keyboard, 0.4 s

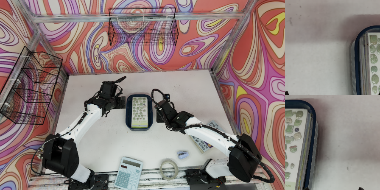R 112 795 405, -12 77 63, 99 9 7, 53. L -157 784 467, 9 83 55, 100 -9 -2, 91. Camera 937, 0 83 55, 100 0 0

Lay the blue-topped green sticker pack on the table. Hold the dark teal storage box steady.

R> a41 f5 s22 k7 x21 L> d33 r7 w2 k7 e1 l2
